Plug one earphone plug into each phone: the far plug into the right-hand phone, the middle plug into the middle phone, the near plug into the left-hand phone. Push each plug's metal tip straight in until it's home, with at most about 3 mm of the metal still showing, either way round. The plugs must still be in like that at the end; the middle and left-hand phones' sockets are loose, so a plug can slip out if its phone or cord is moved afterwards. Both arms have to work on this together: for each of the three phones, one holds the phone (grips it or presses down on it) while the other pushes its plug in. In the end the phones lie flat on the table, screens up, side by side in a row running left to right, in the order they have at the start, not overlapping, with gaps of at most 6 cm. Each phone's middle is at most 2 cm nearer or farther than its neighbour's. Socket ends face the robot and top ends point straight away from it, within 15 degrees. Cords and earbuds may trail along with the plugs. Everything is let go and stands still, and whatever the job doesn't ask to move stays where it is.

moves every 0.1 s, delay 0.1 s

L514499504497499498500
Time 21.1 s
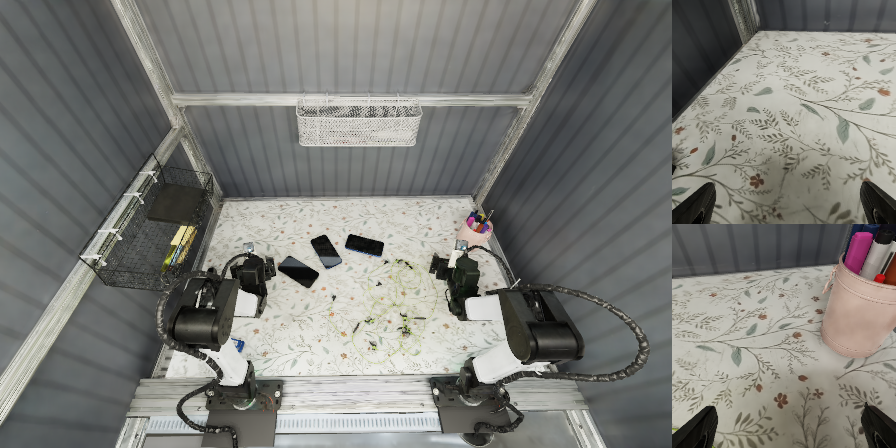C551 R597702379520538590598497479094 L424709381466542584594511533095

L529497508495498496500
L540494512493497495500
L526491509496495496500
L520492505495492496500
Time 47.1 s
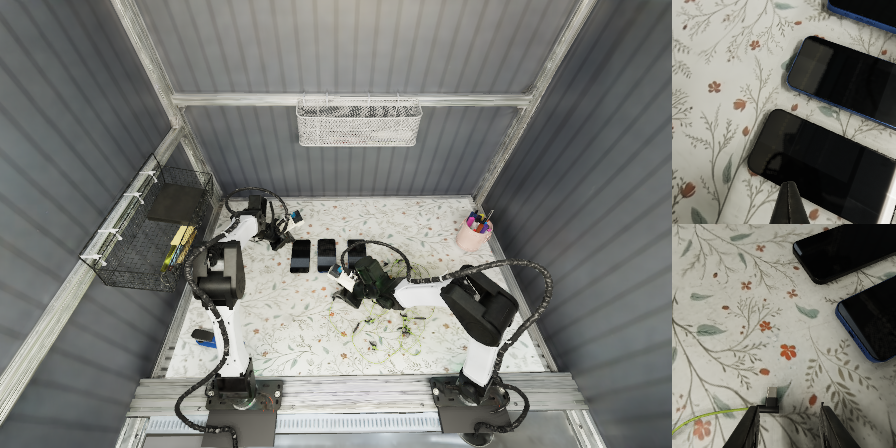C551 R498715355432566531541499591039 L460706401555579528541504409000

R497499489500493503500 L507507494496522495500
R499500490500494503500 L509510490495518495500
R500501490499495502500 L511510487494514495500
R500501490499495502500 L512508490494512494500
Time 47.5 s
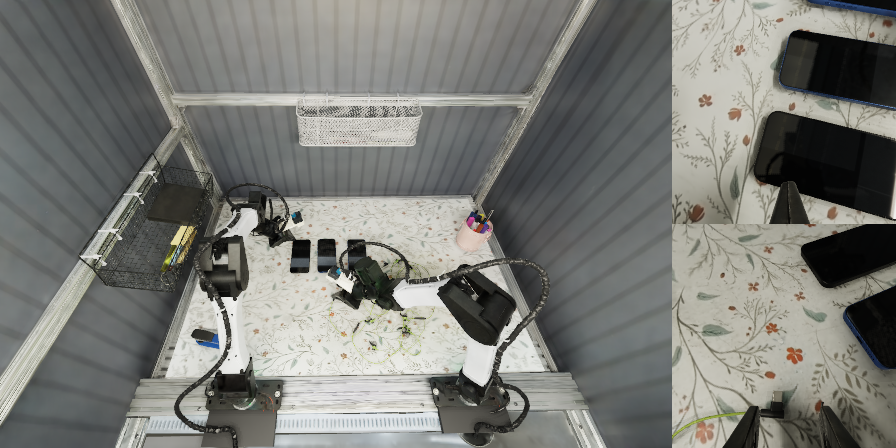C551 R497715354430565530539498592039 L459708403558579519525505403000

R500500492499496502500 L512507494495511494500
R499498495500497502500 L512506494495510494500
R499497498 L512505491495508494500
R500497500 L511503489495506494500
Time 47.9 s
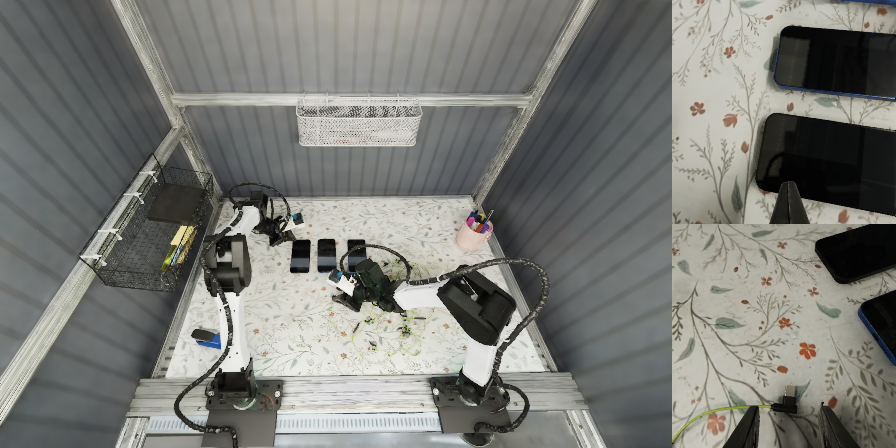C551 R497716352428565527535500594039 L460710404559579515517506402000

R500497501 L511501489495504494500
R501498501 L511500491495503494500
R501498502 L510500491495503494500
R501498501 L510500491495503494500
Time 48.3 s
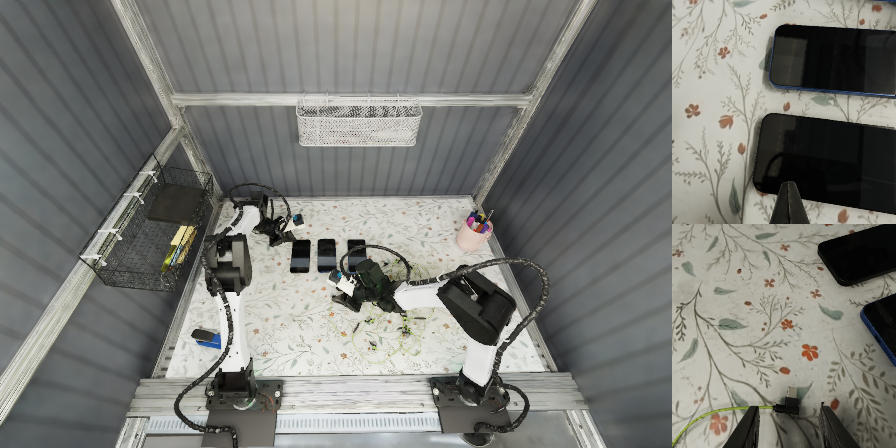C551 R497715351428564526534500594039 L460711404559579513514506401000

R501498501 L509501493495502495500
R501498501 L506501495496501496500
R501498502 L503500497498500498500
R500498501 L502499498
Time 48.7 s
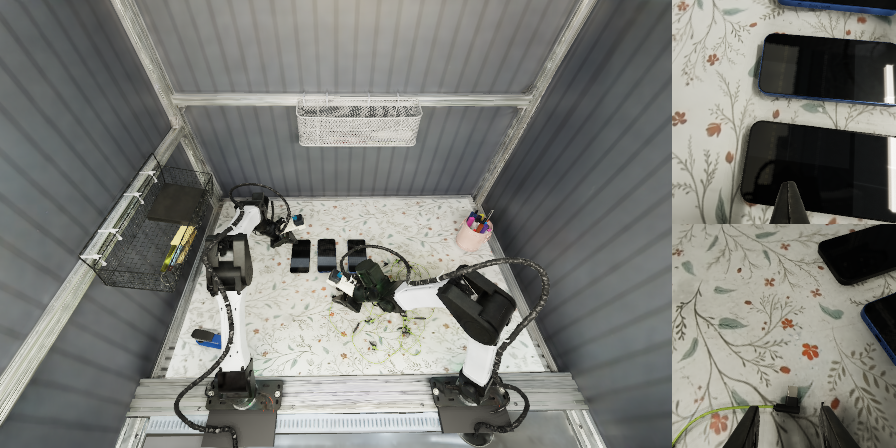C551 R497716351428564526534500594039 L462711402563577509513501401000

R500498501
R500498501
R500498501
hold
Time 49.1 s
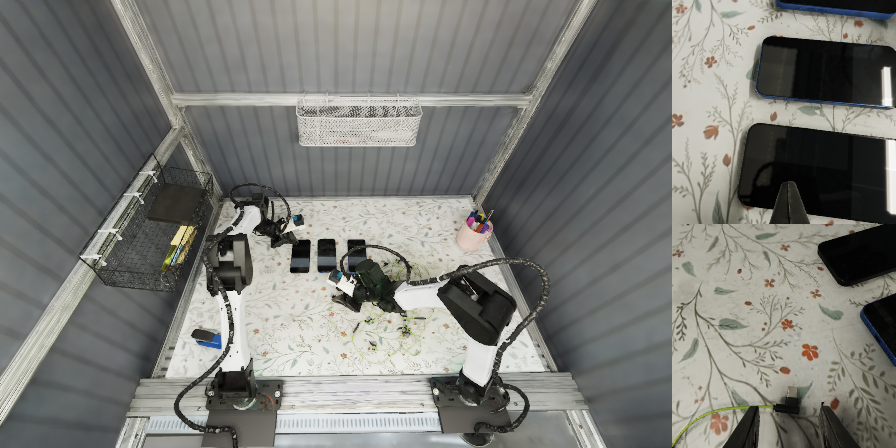C551 R497715351428564526534500594039 L462711402564577509513500401000

hold
hold
hold
L499498501
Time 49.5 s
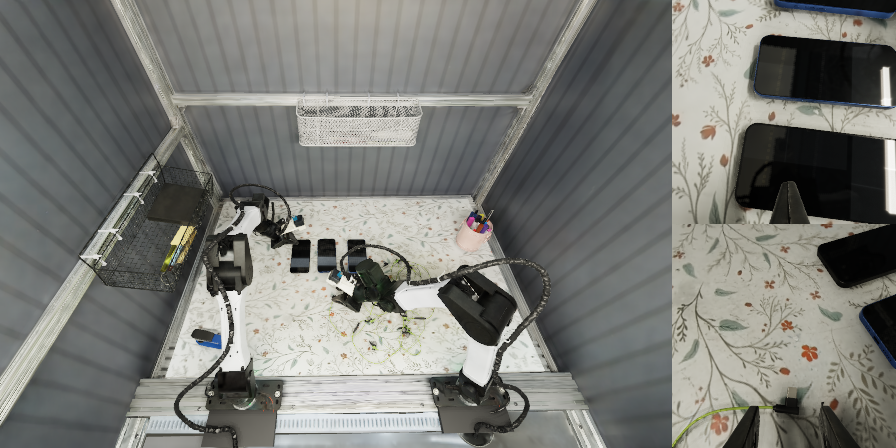C551 R497715351428564526534500594039 L462712401564577508513500401000

L499497501
L499497501
L499497501
L499497501
L499497501
L499497501
L499497501
R499503500500504500500 L499498501
R497506500500507500500 L499498501
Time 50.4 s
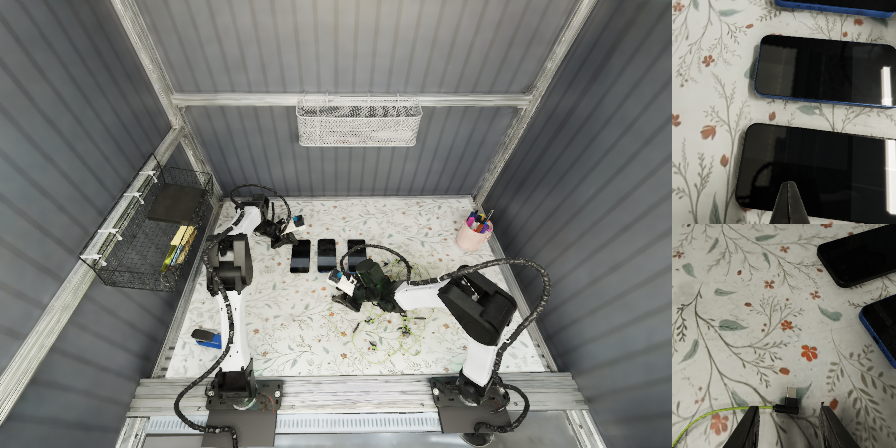C551 R497715352428564527535500594039 L462712402564577508513500401000

R496509500500509500500 L499498501
R495512499499510500500 L500498501
R496512499499508500500 L500498501
R499515500498506500500 L500498501
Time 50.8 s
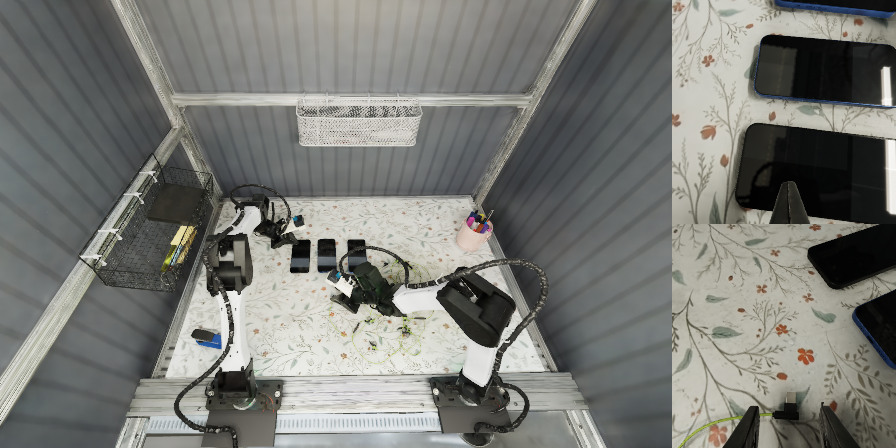C551 R496715352430563533541498591039 L462712402564577508513500401000

R501519499498504499500 L499498501
R501522498497502498500 L499498501
R501523497497501498500 L500498501
R500519497
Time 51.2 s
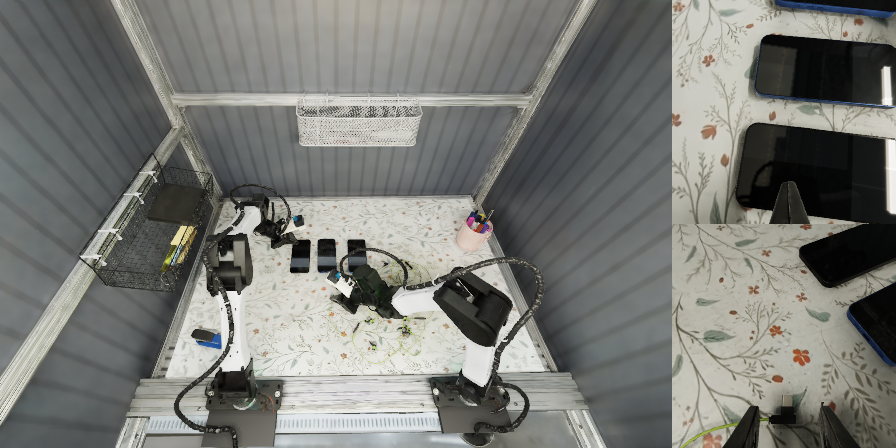C551 R496716353431563536545498590039 L462712402564577508513500401000

R500516497
R500514496
R501514496
R501514496
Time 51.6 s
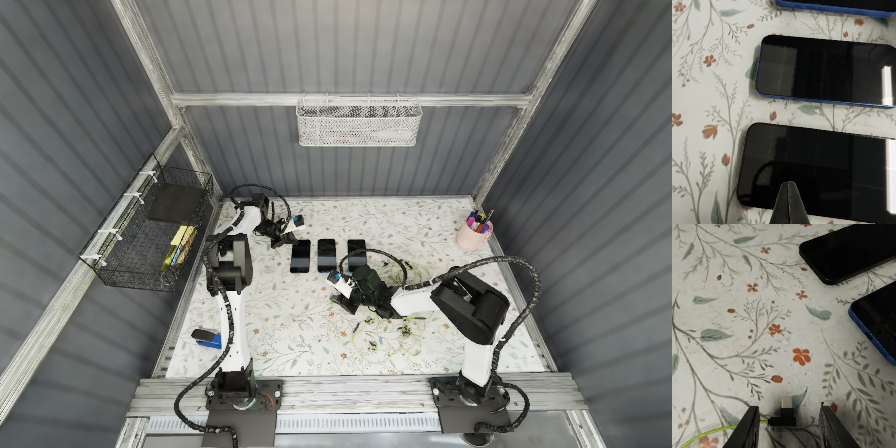C551 R496717353430562536545498589039 L462711402563577509513500401000

R501515496
R501512496
R500507497
R499502498
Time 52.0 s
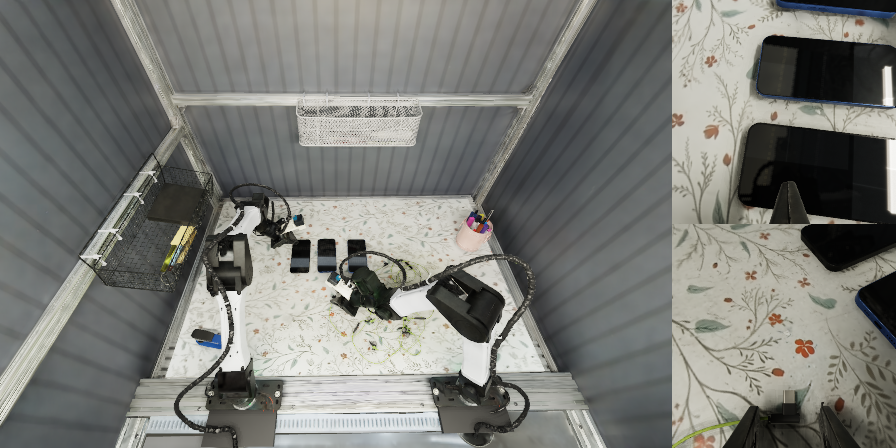C551 R496721352432564535545500589039 L462711402563577509513501401000

hold
hold
hold
hold
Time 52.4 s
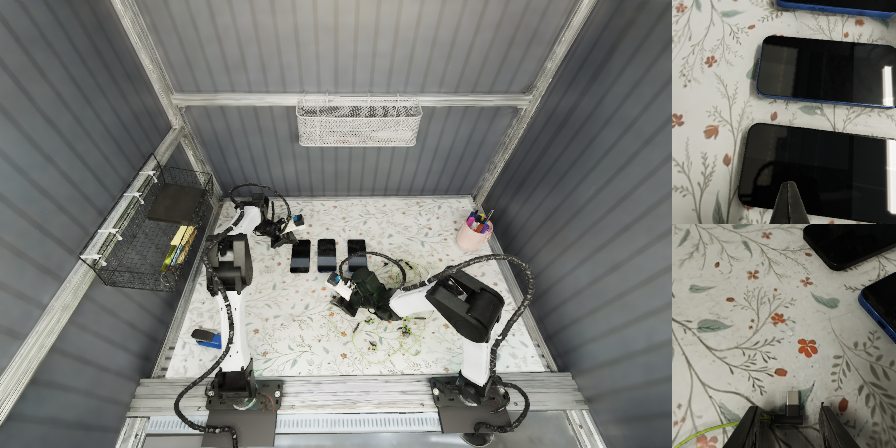C551 R496721352431564535545500589039 L462711402563577509513501401000

hold
R500501500
R501502500
hold
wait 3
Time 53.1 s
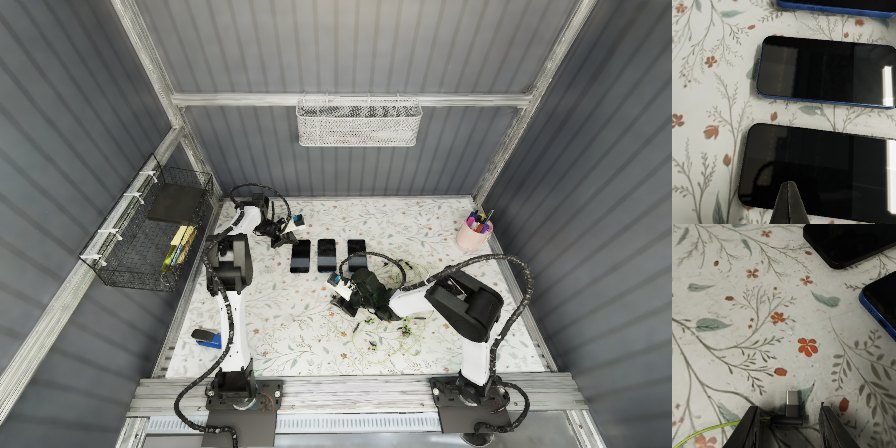C551 R496721352431564535545500589039 L462711402563577509513501401000

R501500500500500500460
R501500500500500500460
R501500500500500500483
R500500500500500500482
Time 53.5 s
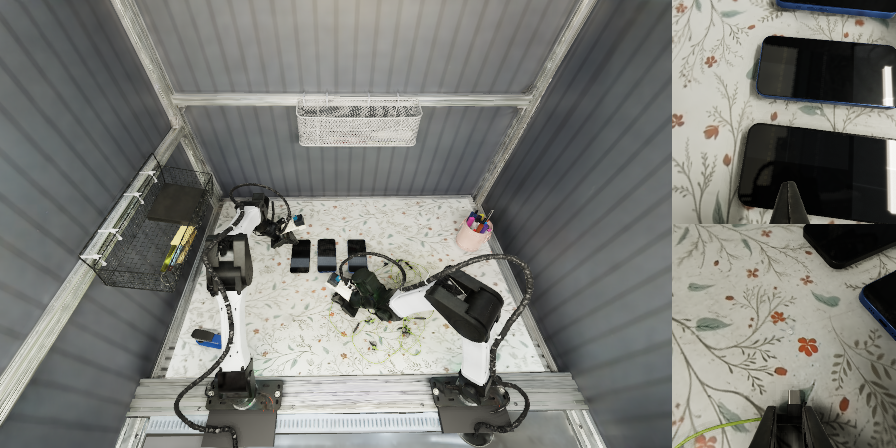C551 R496721352431564535545500589018 L462711402563577509513501401000

R500500500500500500482
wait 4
R495486501500505500490 L500501497
R490472502501509500490 L501501494
R490472501501508500490 L501501494499501500500
R484473505501513501490 L501508495
R481477510502520502490 L500515496
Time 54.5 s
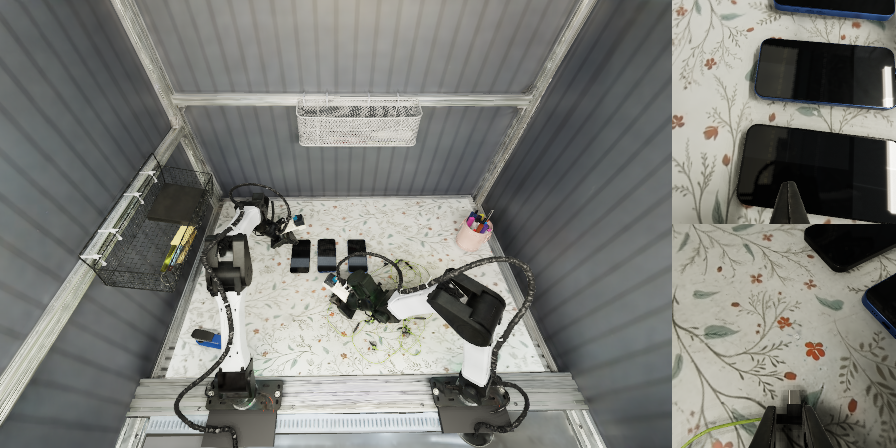C551 R494719350434565537549499587018 L462710401563577509513501401000

R477482511502525501490 L500520496
R475487511502527501490 L500525496
R479494513500529500490 L500527497
R483499514500530499490 L500529498
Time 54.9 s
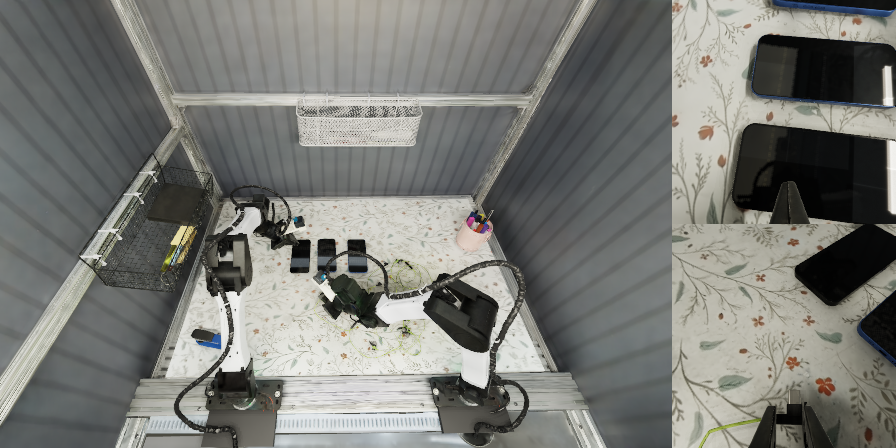C551 R485714351441563550564498577018 L462712401563577509513501401000

R485498514500531499490 L500531498
R484496512501531500490 L500535497
R485496511501531500490 L500532496
R487496510501531499490 L500530495496500500500
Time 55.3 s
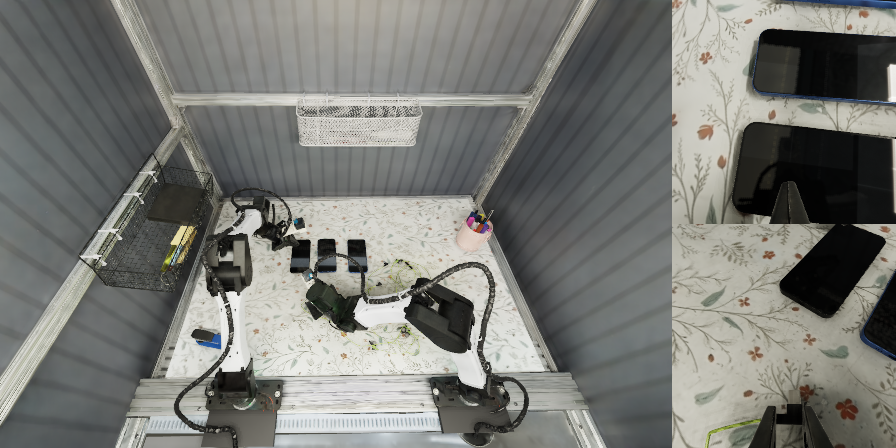C551 R476715353456563564581499558018 L462714402563577511513503401000

R488497510501531498490 L500528494496500500500
R490498509501530497490 L500528493495500500500
R492499508501530497490 L500527493495500500500
R494501506501530496490 L500525494495500500500
